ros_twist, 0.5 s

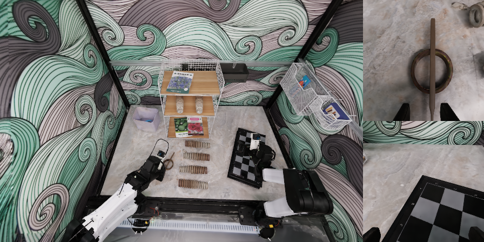R 386 -288 94, 93 8 -36, 9 -100 0, 92. L 198 218 63, 58 -21 -79, -33 -95 1, 31. Camera -101 60 897, 61 7 -79, 8 -100 -2

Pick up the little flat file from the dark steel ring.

right_twist: {linear: {x: 0.000, y: 0.000, z: 0.000}, angular: {x: 0.00, y: 0.00, z: 0.00}}
right_gripper: {position: 0.092}
left_twist: {linear: {x: -0.033, y: -0.006, z: -0.001}, angular: {x: 0.03, y: 0.06, z: -0.04}}
left_gripper: {position: 0.030}
